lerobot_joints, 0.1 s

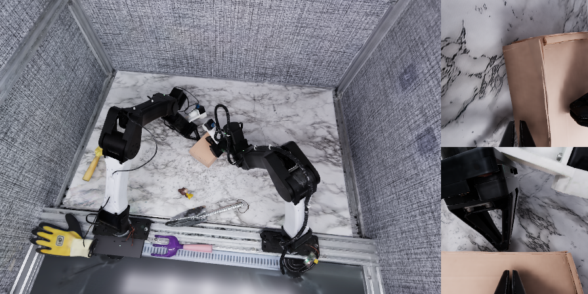R joints 36 115 54 27 -18 -10, 372 30 53, 47 71 -53, 83 -55 -1, 4. L joints -16 131 94 -50 38 21, 390 83 23, -12 -60 -79, -58 -60 55, 6. Camera -106 -50 915, 46 3 -89, 9 -100 2
{"right_j1.pos": 35.9, "right_j2.pos": 114.5, "right_j3.pos": 54.2, "right_j4.pos": 26.6, "right_j5.pos": -17.9, "right_j6.pos": -10.4, "right_grip.pos": 4, "left_j1.pos": -16.0, "left_j2.pos": 130.8, "left_j3.pos": 94.2, "left_j4.pos": -50.1, "left_j5.pos": 38.2, "left_j6.pos": 20.7, "left_grip.pos": 6}

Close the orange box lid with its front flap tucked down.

{"right_j1.pos": 36.0, "right_j2.pos": 116.0, "right_j3.pos": 54.0, "right_j4.pos": 22.7, "right_j5.pos": -17.3, "right_j6.pos": -10.6, "right_grip.pos": 3, "left_j1.pos": -16.5, "left_j2.pos": 130.3, "left_j3.pos": 93.6, "left_j4.pos": -49.2, "left_j5.pos": 38.4, "left_j6.pos": 19.9, "left_grip.pos": 6}
